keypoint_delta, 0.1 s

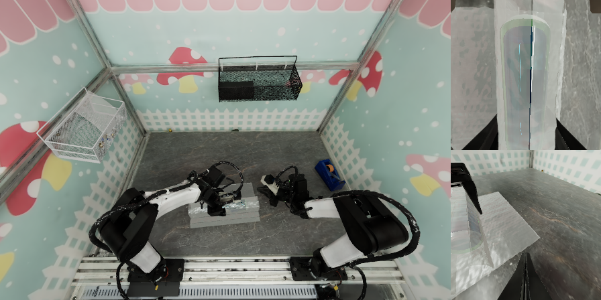R 164 745 366, -78 45 44, 48 -2 88, 0. L -11 759 285, 41 91 -1, 8 -5 -100, 54. Camera 796, 0 77 63, 100 0 0

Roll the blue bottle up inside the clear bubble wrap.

R459510514513519503515520502 L499508518495482465501507439
